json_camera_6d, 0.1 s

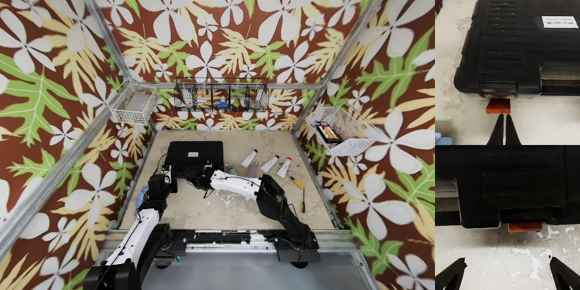R -48 212 769, 2 22 97, 100 0 -2, 93. L -257 193 753, -2 -21 98, 100 -2 2, 4. Camera 797, 0 -63 -78
{"right": {"position": [-0.048, 0.212, 0.769], "rotation": [0.009, -0.974, 0.225, 1.000, 0.004, -0.022], "gripper": 0.093}, "left": {"position": [-0.257, 0.193, 0.753], "rotation": [-0.019, -0.978, -0.210, 1.000, -0.023, 0.020], "gripper": 0.004}}

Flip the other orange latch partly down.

{"right": {"position": [-0.048, 0.211, 0.770], "rotation": [0.010, -0.974, 0.226, 1.000, 0.006, -0.021], "gripper": 0.093}, "left": {"position": [-0.257, 0.204, 0.756], "rotation": [-0.013, -0.985, -0.173, 1.000, -0.016, 0.016], "gripper": 0.004}}
